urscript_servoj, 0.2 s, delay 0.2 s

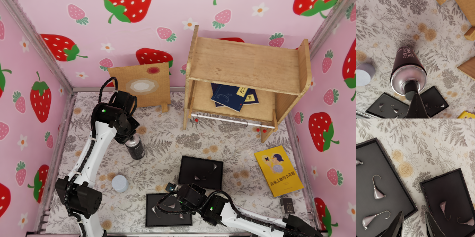R joints 63 81 44 -23 13 -7, 188 -29 91, 43 34 -84, 85 -46 25, 33. L joints -17 114 117 -82 0 -63, 396 190 216, 19 -6 -98, 71 -68 18, 0. Camera 0 0 1085, 47 0 -88, -1 -100 0
servoj([1.0919, 1.4081, 0.7744, -0.3941, 0.2268, -0.1222]) # right
rq_move(168) # right
servoj([-0.2908, 1.9818, 2.0449, -1.4330, -0.0062, -1.1036]) # left
rq_move(255) # left

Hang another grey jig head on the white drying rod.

servoj([1.0872, 1.4775, 0.7749, -0.2796, 0.0194, -0.1042]) # right
rq_move(169) # right
